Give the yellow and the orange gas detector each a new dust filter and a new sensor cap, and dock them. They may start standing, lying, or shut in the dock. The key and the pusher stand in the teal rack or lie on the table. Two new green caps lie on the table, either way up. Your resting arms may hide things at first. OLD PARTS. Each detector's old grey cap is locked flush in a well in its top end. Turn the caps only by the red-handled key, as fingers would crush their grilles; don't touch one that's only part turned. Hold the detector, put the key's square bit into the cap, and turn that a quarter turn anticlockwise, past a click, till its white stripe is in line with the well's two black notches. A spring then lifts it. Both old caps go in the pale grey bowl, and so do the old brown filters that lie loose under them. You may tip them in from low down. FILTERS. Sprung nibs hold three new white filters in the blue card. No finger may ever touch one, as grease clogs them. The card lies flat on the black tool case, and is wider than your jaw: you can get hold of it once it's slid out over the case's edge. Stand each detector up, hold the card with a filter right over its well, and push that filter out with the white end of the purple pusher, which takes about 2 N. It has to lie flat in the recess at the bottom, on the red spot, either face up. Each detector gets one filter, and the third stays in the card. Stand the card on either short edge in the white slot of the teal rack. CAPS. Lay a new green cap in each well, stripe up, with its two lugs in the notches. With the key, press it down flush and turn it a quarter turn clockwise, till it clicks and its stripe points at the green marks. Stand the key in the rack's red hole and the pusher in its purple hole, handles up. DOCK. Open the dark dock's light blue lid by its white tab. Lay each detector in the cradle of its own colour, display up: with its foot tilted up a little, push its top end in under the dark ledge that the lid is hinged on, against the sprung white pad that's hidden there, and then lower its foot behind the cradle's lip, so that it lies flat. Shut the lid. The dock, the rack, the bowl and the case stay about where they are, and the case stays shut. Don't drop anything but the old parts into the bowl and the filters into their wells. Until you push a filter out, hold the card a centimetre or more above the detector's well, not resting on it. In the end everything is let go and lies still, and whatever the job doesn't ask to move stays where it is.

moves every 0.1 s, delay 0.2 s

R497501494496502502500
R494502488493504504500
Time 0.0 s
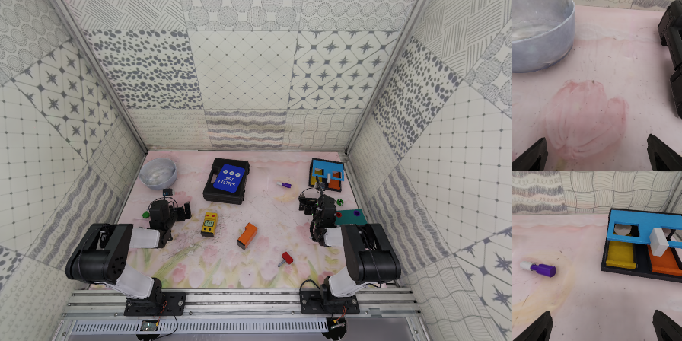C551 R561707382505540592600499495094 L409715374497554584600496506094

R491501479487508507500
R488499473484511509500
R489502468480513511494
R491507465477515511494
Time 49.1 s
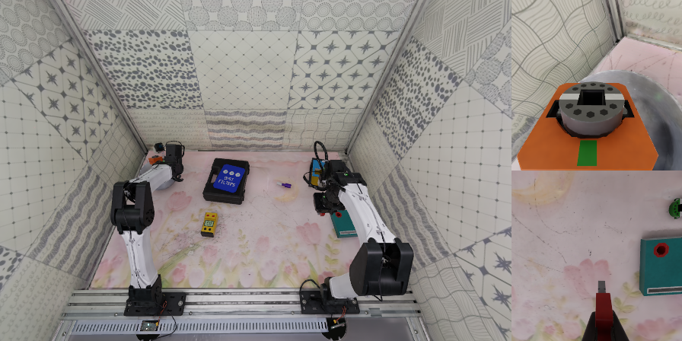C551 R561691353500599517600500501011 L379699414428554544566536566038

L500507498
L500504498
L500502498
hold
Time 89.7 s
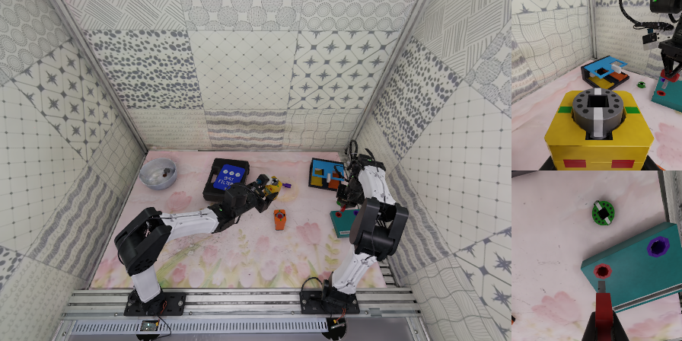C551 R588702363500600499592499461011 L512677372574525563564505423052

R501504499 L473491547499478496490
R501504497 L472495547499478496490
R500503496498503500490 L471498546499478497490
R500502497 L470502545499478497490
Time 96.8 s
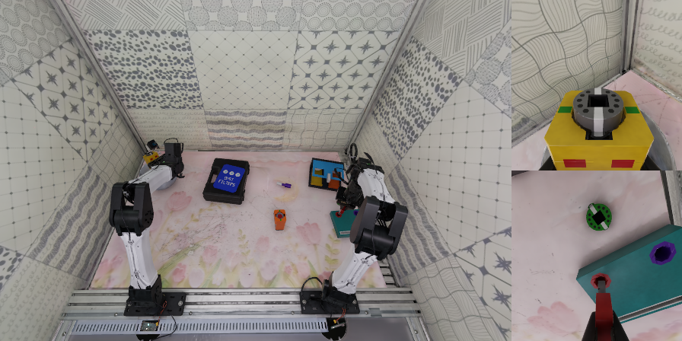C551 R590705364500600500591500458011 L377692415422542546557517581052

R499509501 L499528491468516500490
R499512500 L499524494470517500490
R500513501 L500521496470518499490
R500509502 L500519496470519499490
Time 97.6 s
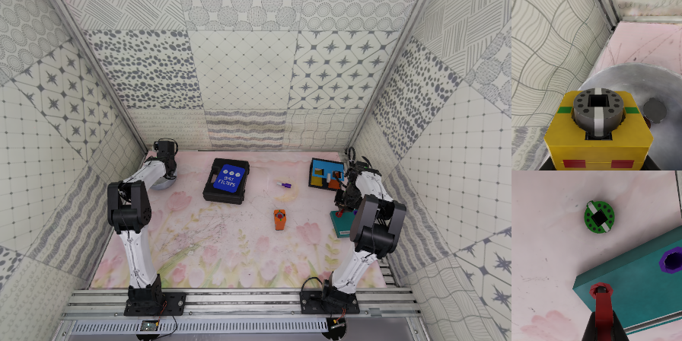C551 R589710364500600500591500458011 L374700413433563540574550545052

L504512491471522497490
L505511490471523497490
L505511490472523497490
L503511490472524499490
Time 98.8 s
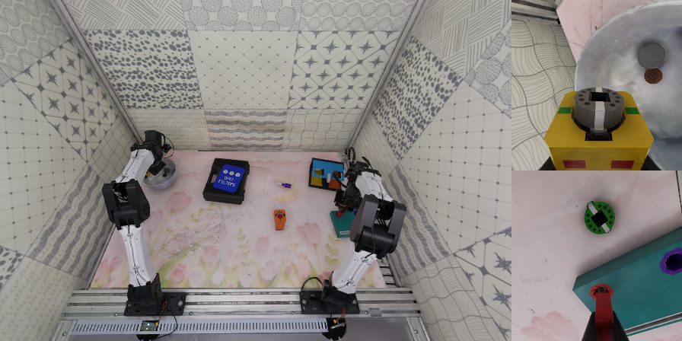C551 R589711364500600500591500458011 L370697413447579530570561463052

L499512499479527506490
L500516501479527506490
L501518503479527506490
L502517503480525505490
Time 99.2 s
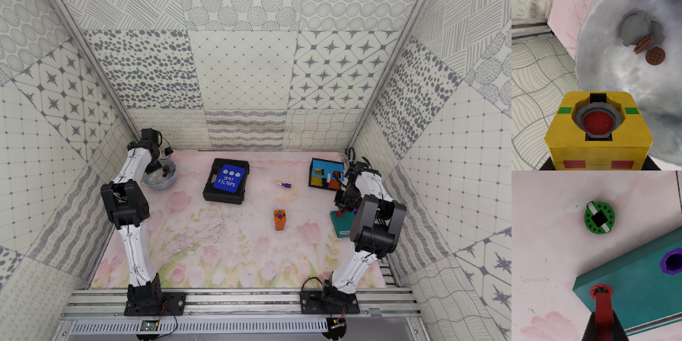C551 R589711364500600500591500458011 L367696413446579530553559439052

L502516503481524505490
L502514501484520503490
L503514501484519503490
L503514501484519503490
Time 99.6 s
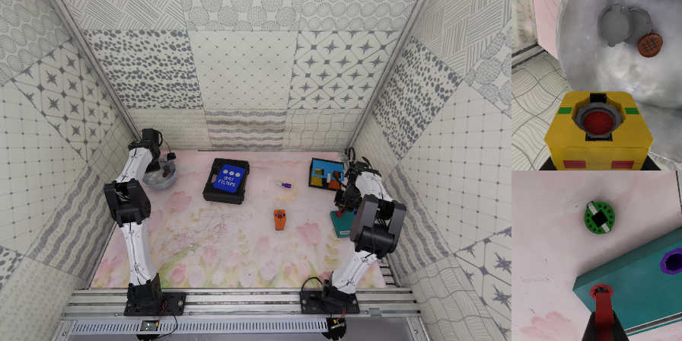C551 R589711364500600500591500458011 L366699416446579529533552421052

L503514501485518502490
L504514497488513500490
L504513495491509499490
L505511495493505497490
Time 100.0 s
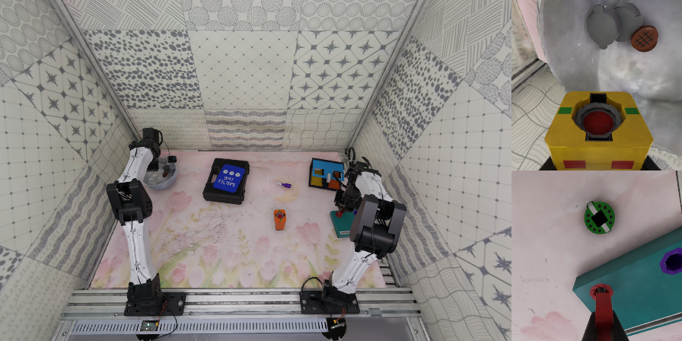C551 R589711364500600500591500458011 L366700418446579530518545412052

L505511495494504497490
L505511495495503496490
L505511494495503496490
L505511495496502497490
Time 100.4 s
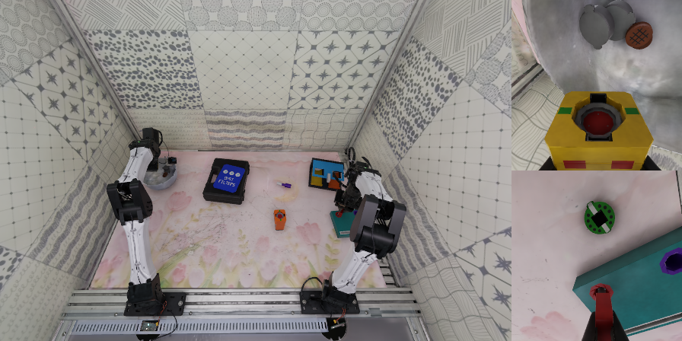C551 R589711364500600500591500458011 L366700418447579530513542410052

L503510495496501498490
L502508496497500498490
L501507497
L501505498
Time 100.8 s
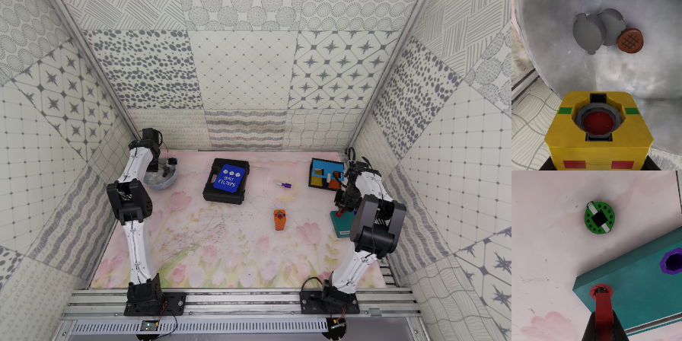C551 R589711364500600500591500458011 L366701417449581529513540409052

hold
L499497501
L499497501
L499496501
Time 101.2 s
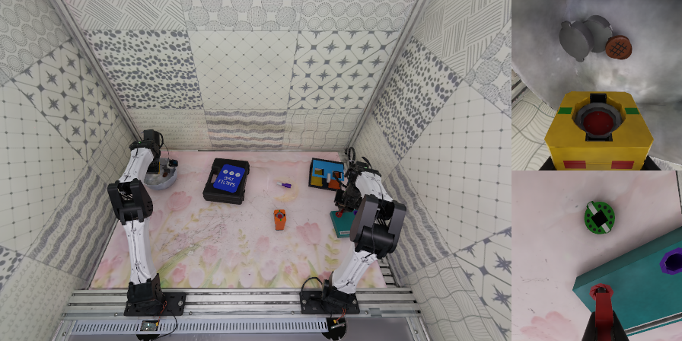C551 R589711364500600500591500458011 L367704416450583526513537408052

L499497501
L499497501
L499497501
L500497501
L500497501
L500497501
R500500501500500500523 L500487499503497500490
R500500501500500500523 L500478498505494498490
R500500501500500500519 L502472495509488496490
L503469492512482494490
R501486500 L514473486510484492490
R501472500 L524468482509488491490
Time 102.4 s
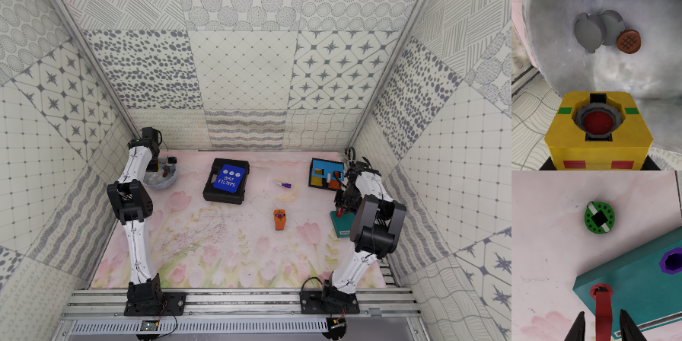C551 R589711364500600500591500458033 L367700416450582527519541411052

R496460507500504498500 L532463483506497492490
R491455511500509496500 L540464483504504492490
R489466507499510496500 L536473488502506493490
R481480508497515499500 L537481486499509493490
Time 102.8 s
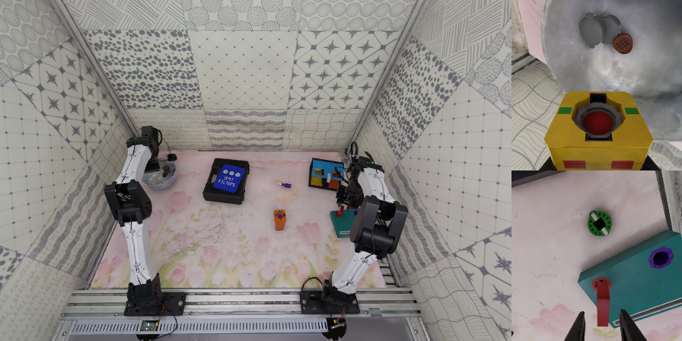C551 R590703366502600503590500457033 L371695412453584526532544416052

R477490511495519502500 L539484485497510493490
R473495518496523505505 L543483482496512493490
R469503523495525507505 L548477481496514493490
R466512520493526511500 L549475481496515493490
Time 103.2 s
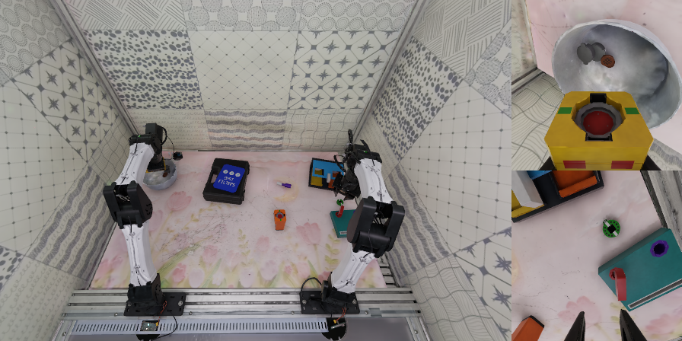C551 R584692372503600506584500446034 L381691410460587529528542414052

R464515520492526513500 L547476479496516492490
R462515520492527514500 L546477479496515492490
R461516520492527515500 L545476479497515492490
R459517519491527515500 L546476478498515493490
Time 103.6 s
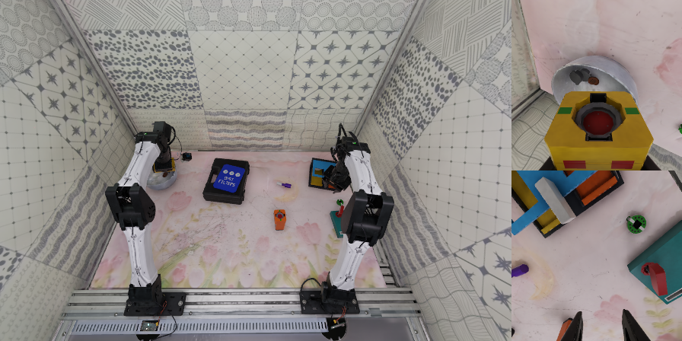C551 R574692380497600505570506429037 L394687406469590529520536409052

R458518518490527516500 L547475478498515492490
R458520517489527516505 L547476477499514492490
R459521516488527516505 L547479476498514492490
R460522515487527516500 L546480475499513492490
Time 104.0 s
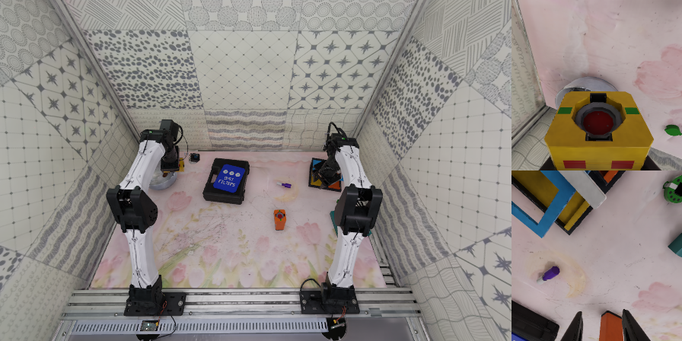C551 R563695387484599504551512415038 L407682403478593531511534406052

R460523515486526516500 L546482474499513492490
R462524515486526515500 L545483474499512492490
R463525515486526515500 L545482474500512492490
R465525515486527514500 L545483475500511491490
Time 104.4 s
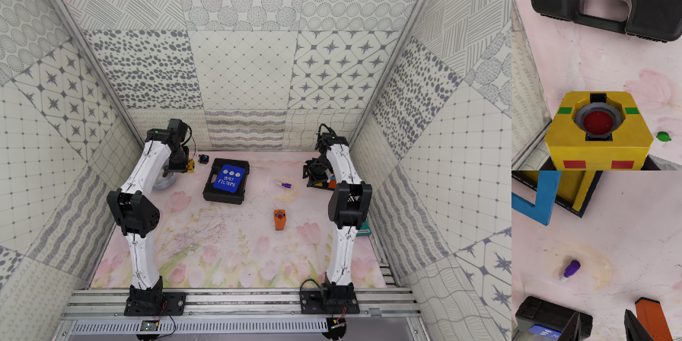C551 R551698393471596502527511404041 L420678398487594532502533406052

R468526517486527514500 L545484474500510491490
R475528519489528512500 L545484476501509490490
R481530520490529510500 L545485475501508490490
R494530518494527506500 L547485476503507489490
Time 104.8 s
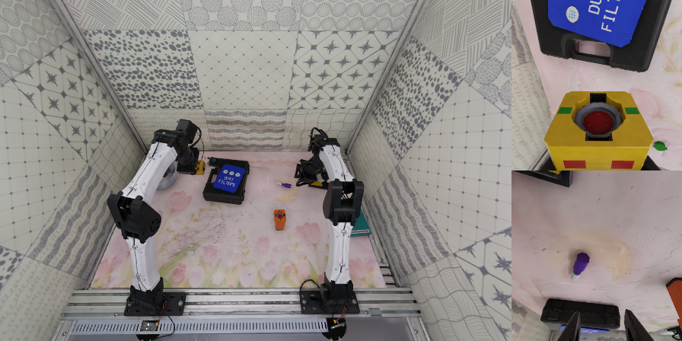C551 R542703397460591502502503400041 L433675393496594533494533406052

R504529516498524502500 L548484478504506488490
R510525514501521499500 L547484481505505487490
R509511513503514499500 L547483483506504486490
R507497514505509499500 L548484484506503486490
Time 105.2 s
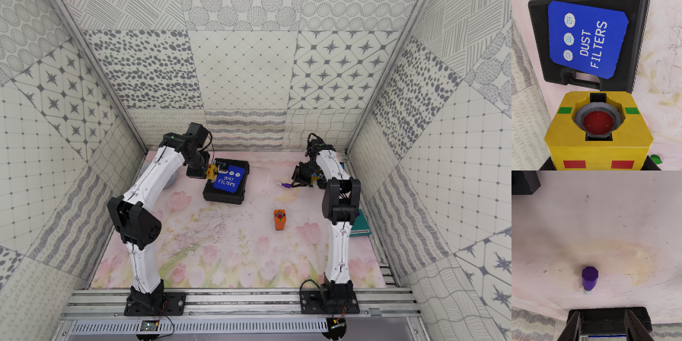C551 R540712400456590506478495403041 L446673387505594534490534407052

R506492512505505499500 L547485484506503486490
R505495506502504499500 L549485485507502485490
R505497503501503499500 L549485485507501483490
R504498502 L547484486507500483490
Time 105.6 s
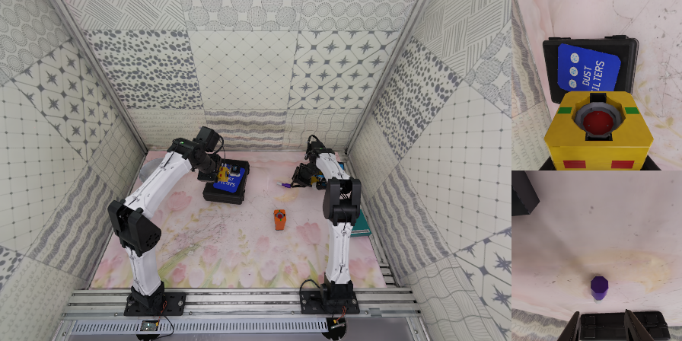C551 R541714403457589512470498404041 L459672383514592537489539408052

R504498501 L549483487508499482490
R503499500 L550483488508499481490
L549483488508499481490
L549482489508498480490
